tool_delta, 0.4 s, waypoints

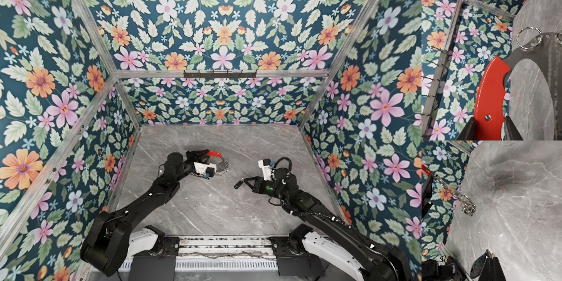R 158 714 347, -72 46 51, 64 74 23, 1. L -22 650 450, 71 16 69, 10 94 -32, 29. Camera 894, 0 77 63, 100 1 0

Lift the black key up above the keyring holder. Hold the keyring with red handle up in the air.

R525456499503524519499 L525429488540519535471
